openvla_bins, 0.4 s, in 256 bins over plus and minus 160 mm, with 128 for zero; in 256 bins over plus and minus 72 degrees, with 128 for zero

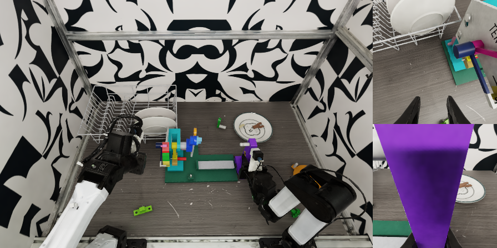R 258 140 901, -5 -67 75, 100 -3 4, 26. L -172 122 767, 15 0 99, 97 20 -15, 33. Camera 887, 1 -63 -78

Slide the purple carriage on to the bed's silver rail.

128 128 128 128 128 128 31 128 128 128 128 128 128 94
